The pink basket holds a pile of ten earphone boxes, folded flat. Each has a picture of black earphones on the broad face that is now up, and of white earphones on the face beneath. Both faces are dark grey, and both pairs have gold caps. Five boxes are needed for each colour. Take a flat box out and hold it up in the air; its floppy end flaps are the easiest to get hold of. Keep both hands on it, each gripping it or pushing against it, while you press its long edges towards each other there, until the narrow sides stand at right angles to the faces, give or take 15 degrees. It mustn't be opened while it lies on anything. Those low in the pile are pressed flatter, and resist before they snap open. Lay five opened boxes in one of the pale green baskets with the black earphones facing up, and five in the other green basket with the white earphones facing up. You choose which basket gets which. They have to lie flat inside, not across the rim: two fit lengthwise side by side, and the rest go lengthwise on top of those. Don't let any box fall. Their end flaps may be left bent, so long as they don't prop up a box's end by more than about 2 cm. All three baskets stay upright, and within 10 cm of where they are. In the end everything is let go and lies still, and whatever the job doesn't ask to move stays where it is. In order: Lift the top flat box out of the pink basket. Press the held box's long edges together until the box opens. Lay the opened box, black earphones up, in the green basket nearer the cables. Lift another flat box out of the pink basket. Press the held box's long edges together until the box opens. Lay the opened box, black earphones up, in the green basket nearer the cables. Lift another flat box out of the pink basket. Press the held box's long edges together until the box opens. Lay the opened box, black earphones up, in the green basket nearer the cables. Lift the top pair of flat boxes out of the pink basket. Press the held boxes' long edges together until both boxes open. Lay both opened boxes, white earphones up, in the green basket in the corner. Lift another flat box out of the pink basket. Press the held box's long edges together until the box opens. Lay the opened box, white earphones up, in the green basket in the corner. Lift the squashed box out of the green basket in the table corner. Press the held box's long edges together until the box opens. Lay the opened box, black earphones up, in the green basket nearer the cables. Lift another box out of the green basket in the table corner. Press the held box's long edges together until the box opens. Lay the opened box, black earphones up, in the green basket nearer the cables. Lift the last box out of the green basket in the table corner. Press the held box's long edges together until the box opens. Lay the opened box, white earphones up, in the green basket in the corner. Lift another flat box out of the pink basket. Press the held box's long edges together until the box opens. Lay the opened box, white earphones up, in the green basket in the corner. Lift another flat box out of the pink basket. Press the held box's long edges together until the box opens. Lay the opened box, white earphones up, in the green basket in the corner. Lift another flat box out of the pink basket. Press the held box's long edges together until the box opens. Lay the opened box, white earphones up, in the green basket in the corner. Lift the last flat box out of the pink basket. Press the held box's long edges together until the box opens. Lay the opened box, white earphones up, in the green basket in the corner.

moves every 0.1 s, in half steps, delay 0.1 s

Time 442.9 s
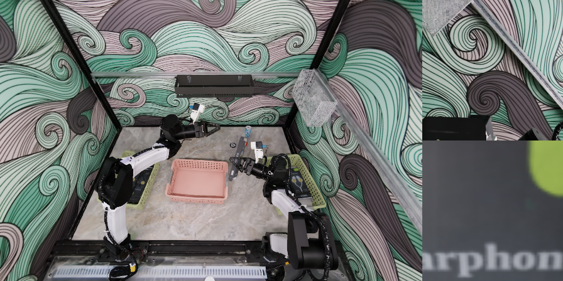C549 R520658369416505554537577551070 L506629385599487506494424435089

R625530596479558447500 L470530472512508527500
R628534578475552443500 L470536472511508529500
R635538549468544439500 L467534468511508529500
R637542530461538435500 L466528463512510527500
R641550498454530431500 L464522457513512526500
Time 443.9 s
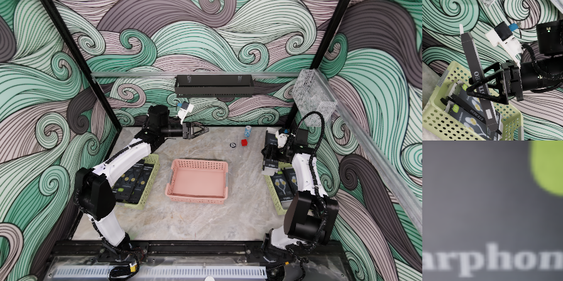C549 R567673382475578557595530501070 L491631383598515515521433429089

R600568361424472451500 L458516436511518522500
R591562352422466459500 L458516431509518521500
R564536393445474472500 L471514441506520515500
R539512437468484483500 L485510453505518507500
R522492476490494490500 L497508464504518502500
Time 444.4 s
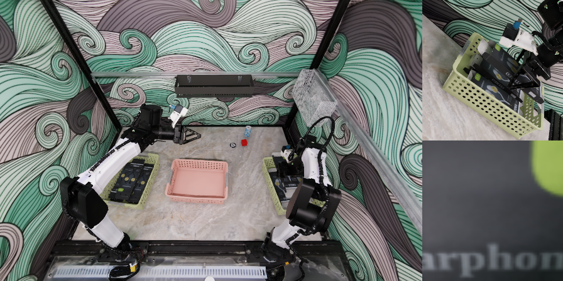C549 R582687359490599513599508510070 L483632378595528516530440426089

R516486495499500493500 L501506469503518499500
R515486502503504495500 L503502470502518496500
R515488506505506496500 L505498471503518495500
R512488507505506496500 L506496473501516494500
R506492506504506497500 L505496475500514496500
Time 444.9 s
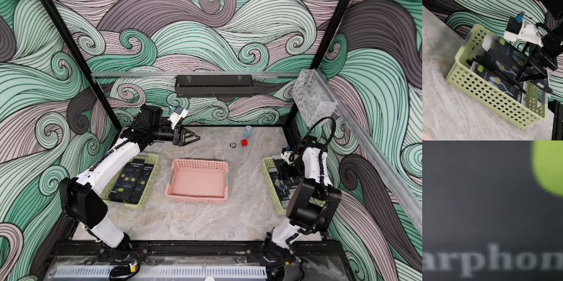C549 R584686357493599510599506514070 L482634376594530514530442425089

R505494503504506497500 L504498480498512495500
R504496502 L502502485497508496500
R504496502 L502504492
R503496504 L501504498
R501496503
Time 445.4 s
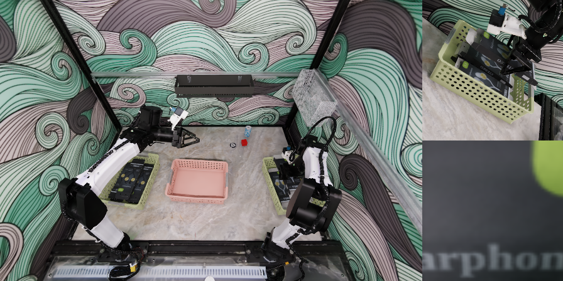C549 R584686357494599510599505512070 L483633373596528508524441423089

R499496502 L501502503
L500502504
L500502504
hold
hold
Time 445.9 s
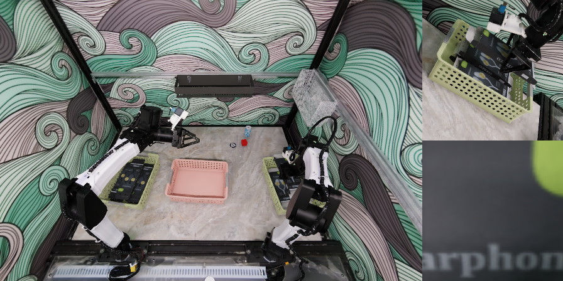C549 R584685357495599511599504511070 L483633373596528508524441423089

hold
hold
hold
R498540495495498504500
R498576492493498505500
R498592492490498506500
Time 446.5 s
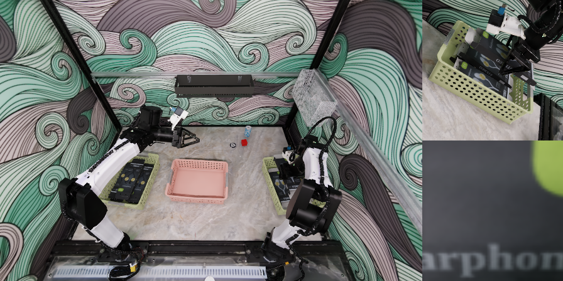C549 R584687357495599511599504511070 L483633373596528508524441423089

R499588497493498505500
R503570506495498504500
R504558509
R504538509
R503528504
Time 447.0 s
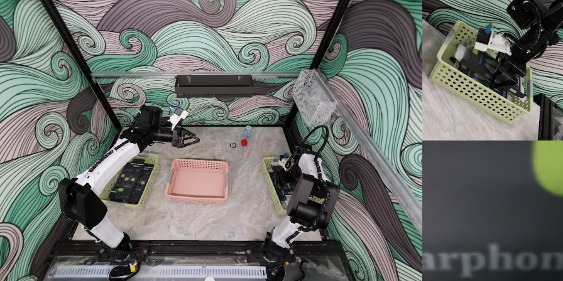C549 R584700356493599508599506511070 L483633373596528508524441423089

R499520502
R497520496495496504500
R496518495495496504500
R497518494495496504500
R496516495495498504500
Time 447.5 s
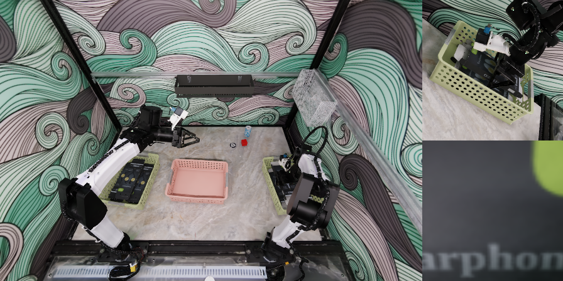C549 R584701356493599509599506511070 L483633373596528509524441423089

R496510498
R496504500
hold
hold
hold
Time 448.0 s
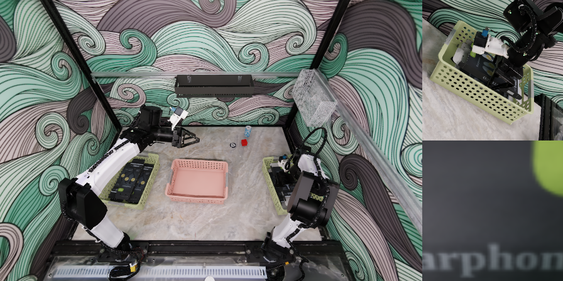C549 R584703356492599507599507512070 L483633373596528509524441423089

R500500500500500500514
R500500500500500500508
hold
hold
hold
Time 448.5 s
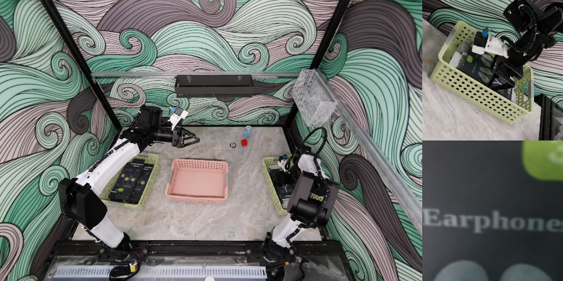C549 R584703356492599507599507512078 L483633373596528509524441423089

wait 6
R502474501
R502448501
R510410499510506499500
R515382497522510498500
R526386482542520498500
R531398476559528496500
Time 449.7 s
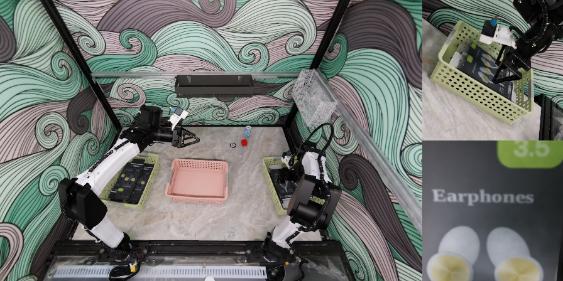C549 R586693356493599513599506509078 L483633373596528509524441423089

R533430470570530493500
R533454477577528488500
R526468503559518489500
R520468525542508491500
R515468538527500492500
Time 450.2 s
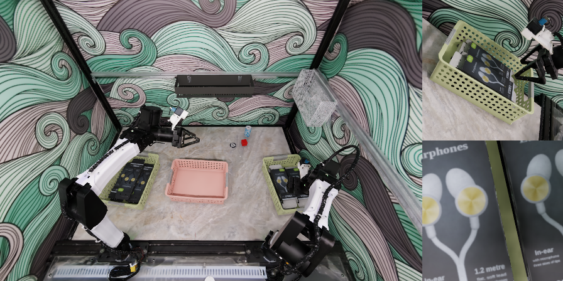C549 R591684346502589546600503491078 L483633373596528509524441423089

R510478528516500495500
R506484517511502497500
R505486512508502498500
R504488509508502498500
R503490506
